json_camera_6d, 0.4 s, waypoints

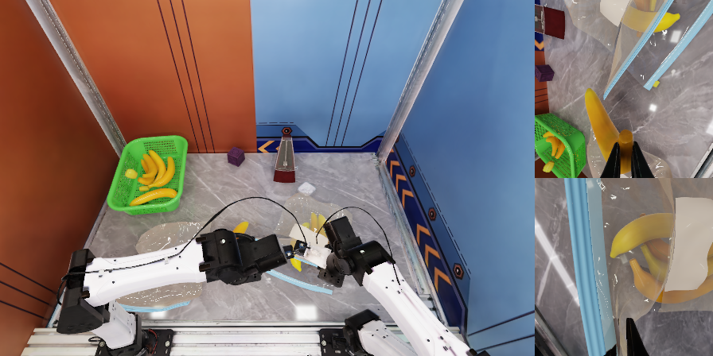R 162 257 782, -19 38 91, 40 -81 42, 7. L -47 203 712, 8 13 99, 17 97 -14, 10. Camera 880, 0 -65 -76
{"right": {"position": [0.162, 0.257, 0.782], "rotation": [-0.897, -0.443, -0.006, 0.399, -0.814, 0.422], "gripper": 0.007}, "left": {"position": [-0.047, 0.203, 0.712], "rotation": [0.982, -0.183, -0.054, 0.174, 0.975, -0.142], "gripper": 0.010}}

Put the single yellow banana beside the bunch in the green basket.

{"right": {"position": [0.162, 0.257, 0.782], "rotation": [-0.897, -0.443, -0.005, 0.399, -0.814, 0.422], "gripper": 0.000}, "left": {"position": [-0.095, 0.070, 0.801], "rotation": [0.956, -0.219, -0.193, 0.185, 0.966, -0.180], "gripper": 0.000}}
